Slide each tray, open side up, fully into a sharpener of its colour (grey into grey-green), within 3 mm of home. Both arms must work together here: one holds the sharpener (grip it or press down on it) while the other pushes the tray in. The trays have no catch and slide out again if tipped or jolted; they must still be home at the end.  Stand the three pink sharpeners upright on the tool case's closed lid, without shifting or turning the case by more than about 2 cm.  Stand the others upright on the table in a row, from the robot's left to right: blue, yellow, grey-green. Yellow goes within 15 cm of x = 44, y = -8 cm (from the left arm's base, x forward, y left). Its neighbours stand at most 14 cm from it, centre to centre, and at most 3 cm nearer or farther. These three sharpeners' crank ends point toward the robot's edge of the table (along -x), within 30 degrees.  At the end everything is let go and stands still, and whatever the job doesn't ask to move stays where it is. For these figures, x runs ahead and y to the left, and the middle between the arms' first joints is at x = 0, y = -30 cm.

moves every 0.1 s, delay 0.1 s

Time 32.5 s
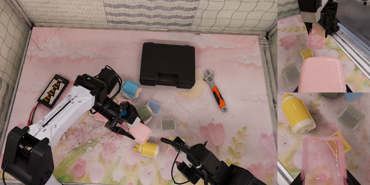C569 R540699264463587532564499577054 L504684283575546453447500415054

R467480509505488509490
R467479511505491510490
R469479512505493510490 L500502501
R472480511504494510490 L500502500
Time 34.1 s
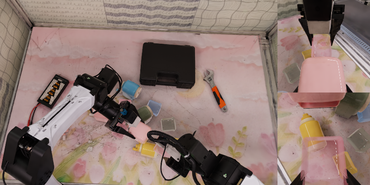C569 R529695269455584530555500584054 L504683284576546453447501415054

R494495502501499503490
R497499500
hold
hold
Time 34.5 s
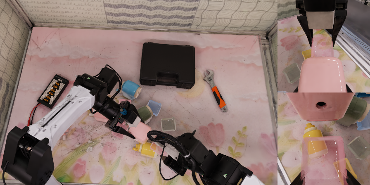C569 R527694269452582530554500584054 L504684284576546453447501415054

R502501500
R502501500
R502501500
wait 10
R493501503501501499490
R485500507
R483499510
R481495512502503500490
R485488511503503502490
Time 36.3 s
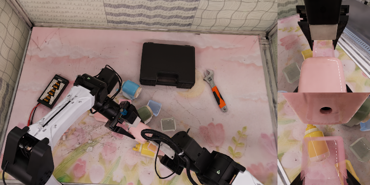C569 R525695270454584528553500585054 L504684284575546453447501415054

R488484509503503502490
R493487508503503502490
R496492505502502501490
R497497504
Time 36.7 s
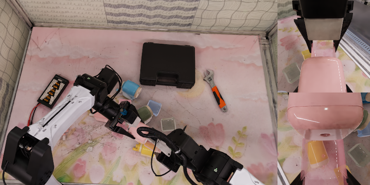C569 R522692272453583530553499585054 L504684284575546453447501415054

R497497503
R497497504
R497497504
R497497503
R498497502
R495497503
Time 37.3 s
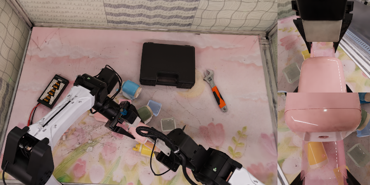C569 R522692272454583531554499584054 L504684284575546453447501415054

R493496505
R491497506
R490497506
R490498506
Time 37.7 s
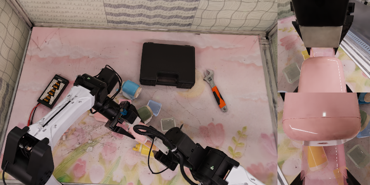C569 R520692273455584531555499584054 L504684284575546453447501415054

R489498506
R491498505
R491499505
R491500506
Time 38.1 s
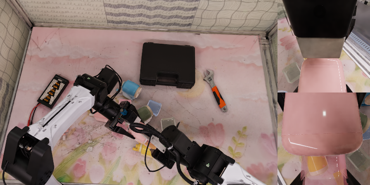C569 R518692275455584531555499584054 L504684284575546453447500415054

R491500505
R493500504
R496499502
R497499501
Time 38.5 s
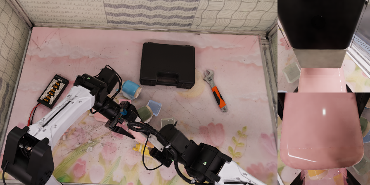C569 R517693276455583531555498584054 L504684284575546453447500415054

R498499501
R498499501
R498499501
R498499501
R498499501
R498499501
R498499501
R498499501
hold
R499499501500500501514
R499499501500500501514
R500499501500500501513
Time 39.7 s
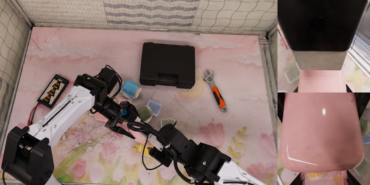C569 R516692276454583532555498584060 L504684284575546453447500415054

R503502499
R505504497
R505504497498500497500
R507504496499500499500
R509504495500500501500
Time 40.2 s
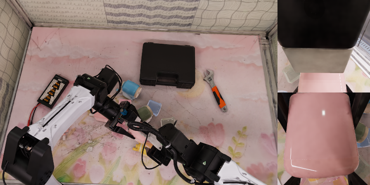C569 R515691277452581533555498584067 L504684284575546453447500415054

R515504491503500505500
R520505487505500509500
R517503489505500510500
R510500494505500509500
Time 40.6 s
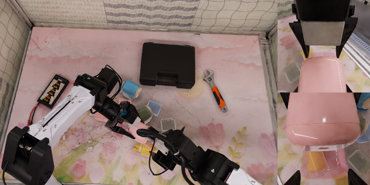C569 R521693273448578536555498583067 L504684284575546453447500415054

R501499499503499506461
R499502500501499503461
R499503500500499502479
R500504499
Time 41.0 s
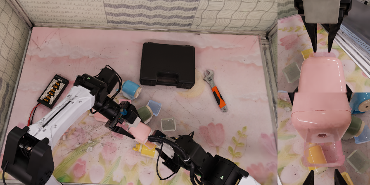C569 R521691273445574538555498583029 L504684284575546453447500415054

R501505498
R501506498
R498505501
R493501504
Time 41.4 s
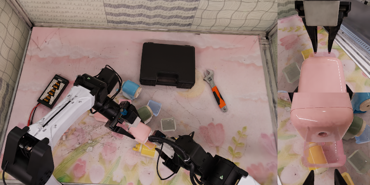C569 R521693273444574538555499584029 L504684284575546453447500415054

R489500506
R487500507
R485497509
R483492510
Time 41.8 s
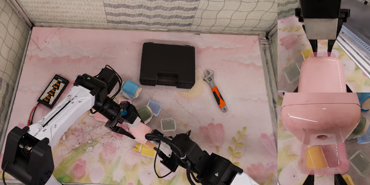C569 R520695274445575536555499584029 L504684284575546453447500415054

R486489509502500502500
R487490508502500502500
R487491508
R487493508
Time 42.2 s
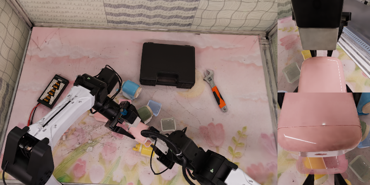C569 R517695276445575537555499584029 L504684284575546453447500415054

R487493507
R488492506
R488492506
R489492506
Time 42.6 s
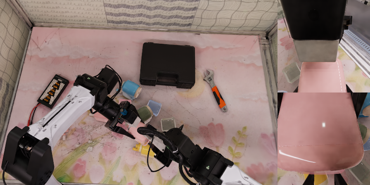C569 R515695277445575537555499584029 L504684284575546453447500415054

R491493504
R492494503
R493493502
R493494502
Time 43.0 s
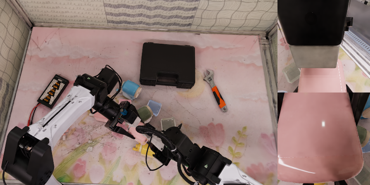C569 R514695278445575537555499584029 L504684284575546453447500415054

R494494502
R494494502
R495494502
R495494502
R496494502
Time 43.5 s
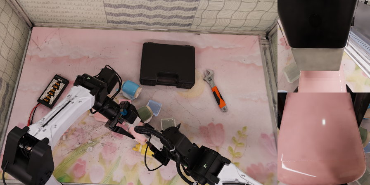C569 R513694278445575537555499584029 L504684284575546453447500415054

R497495503
R497496502
R498496502
R498496502
R498496502
R498496502
R498497502
R498497502
R498497502
R498497502
R498497502
R498497502
R498497502
R498497502
R498497502
R498497502
R504497498
R510497494
R524499489501499502500 L502499504500498499490
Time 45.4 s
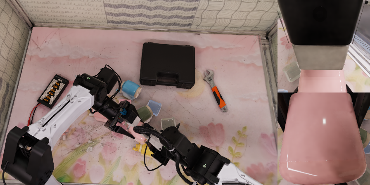C569 R513693278445575537554498584029 L504684284575546453447500415054

R537503483500497501500 L504498509500496499490
R538515481498497497500 L504498509500496499490
R542536482495491491539 L505498514500494499490
R546554483492486488539 L506497519500492498490
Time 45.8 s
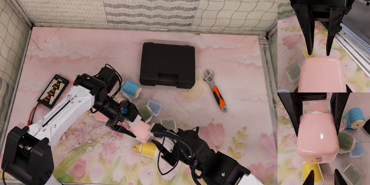C569 R519684278436563544555497584046 L505684285577545455450500414054

R552563482491482487522 L508497523500490498490
R541553478491483489500 L506497520501491498490
R534549473492478491500 L507496526501489498490
R534552472491475492500 L509494532501486497490
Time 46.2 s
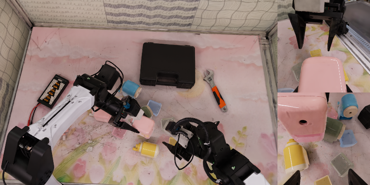C569 R530692282436565540548494588067 L508684290580544460456499410054

R537557473489476491500 L510492535501485496490
R535557471488476492500 L513490541502482495490
R529553465487475494500 L515487548502479495490
R522545461486478496500 L512485544504481495490
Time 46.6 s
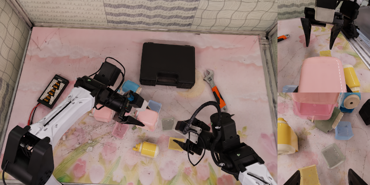C569 R541701287434568533535489593067 L512685297586541470469495405054

R516539459486482497500 L513482548506479495490
R512532458485484498500 L514482552507477495490
R509528458485487498500 L511483547508480496490
R508526459483491498500 L512481553509478496490
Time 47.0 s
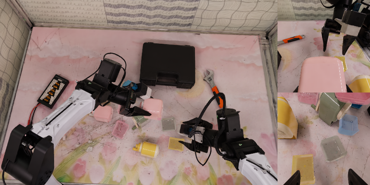C569 R545707286433569526524487596067 L516684307591538483485492401054

R505521460483493499500 L515482556509476497490
R504520460483495499500 L513486551509478497490
R504520460482496499500 L513490555508476498490
R504519461482496499500 L513490560508474499490
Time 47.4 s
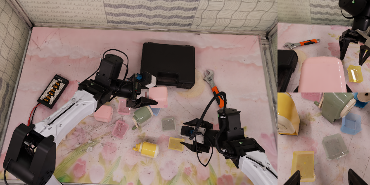C569 R545707286432569525521485597067 L520682315593536495498493400054

R504519463482497498500 L511489555509476499490
R504517467484498498500 L512484560510475500490
R504513475487499498500 L513478564511473500490
R504509481489500498500 L510475560512476499490
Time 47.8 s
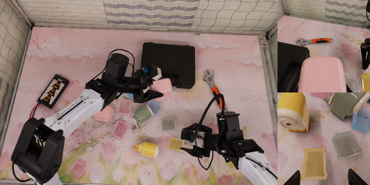C569 R545710280431571517518494598067 L526685326591540511516491402054

R503505487492500499500 L509479561511474500490
R502503492495501499500 L509484563510472502490
R501502496 L507483557510475501490
L507485559509474502490
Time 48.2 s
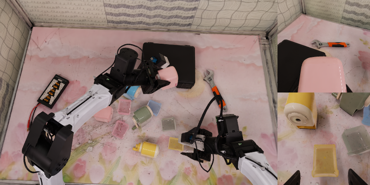C569 R546712276431572512517500598067 L531686337586543526532493406054

L505487561508472502490
L503485557509475501490
L503488557508473502490
L503491558506472503490
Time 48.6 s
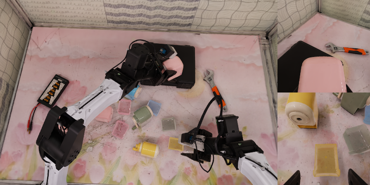C569 R546712276432572512518501598067 L535689347579547539547495412054

L502487554507475502490
L501489554506474502490
L498491552505474502490
L497487548507476501490
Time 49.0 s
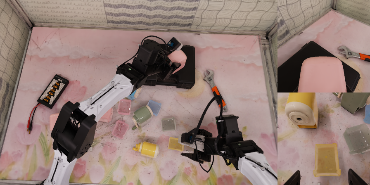C569 R546712276432572511518502598067 L541691358569552550561496421054

L495489543506477501490
L494489539506479501490
L495486539507480500490
L493488534508483499490
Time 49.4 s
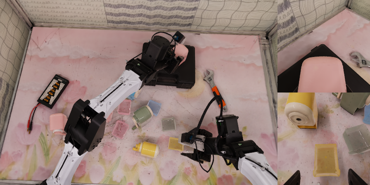C569 R546712276431572512518501598067 L543695365561555557570497429054

L491490529508485499490
L490489526508487499490
L492485525509488498490
L491488523509489498490
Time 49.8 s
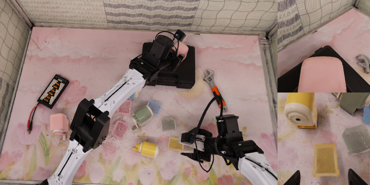C569 R546712276432572512518500598067 L544697367558556559573497432054

L491491521508490499490
L491494521508490499490
L491495521508490499490
L491494521508490499490
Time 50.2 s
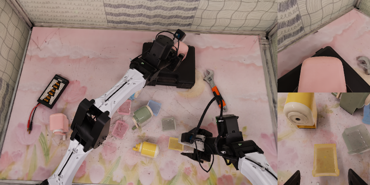C569 R546712276432572512518500598067 L544697367558555560573497432054

L491494520508490499490
L491494519508491499490
L491494519508491499490
L491494519508491499490
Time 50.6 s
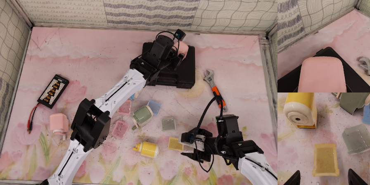C569 R546712276432572512518500598067 L544697368557555561574497433054

L491494518507491499490
L492494514506493499490
L493493510504495500490
L495493507503497500490
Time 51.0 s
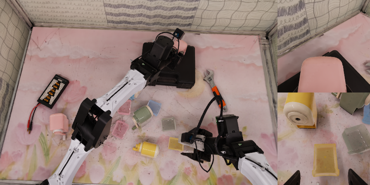C569 R546712276432572512518500598067 L543697371554552566577499437054

L498493504
L500493502
L501493502
L501494501
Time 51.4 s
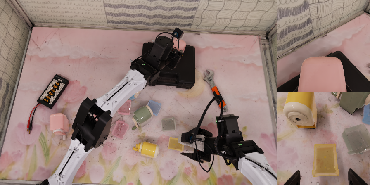C569 R546712276432572512518500598067 L542697371552552568579501439054

L501494501
L501494501
L501494501
L501494501
L501494501
L500496501
hold
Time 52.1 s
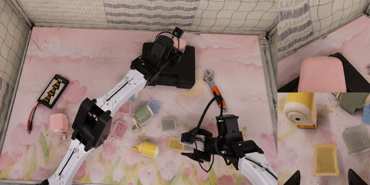C569 R546712276432572512518500598067 L542696372553550568579501439054

hold
hold
R499511501 L500503500
R498523503 L500506500
R498530503 L500508500
